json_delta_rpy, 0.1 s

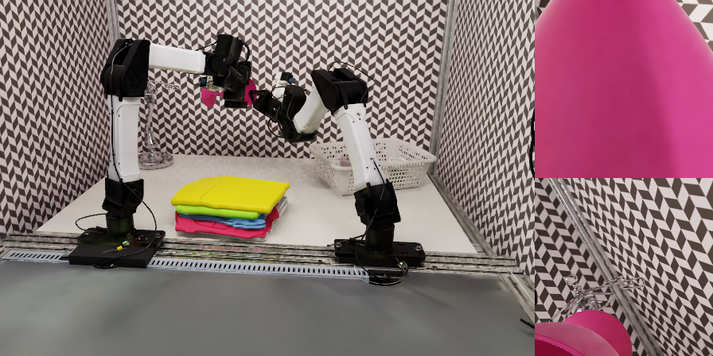R 490 44 287, 64 70 31, 74 -45 -49, 8. L 461 68 303, 89 -19 -41, 41 -7 91, 89. Camera -955 -148 541, 93 10 -34, 10 -99 0

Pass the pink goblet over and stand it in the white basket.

{"right": {"position": {"x": -0.3, "y": 0.6, "z": -0.3}, "rotation": {"roll": -0.1, "pitch": -0.1, "yaw": 0.0}, "grip": 0.04}, "left": {"grip": 1.00}}
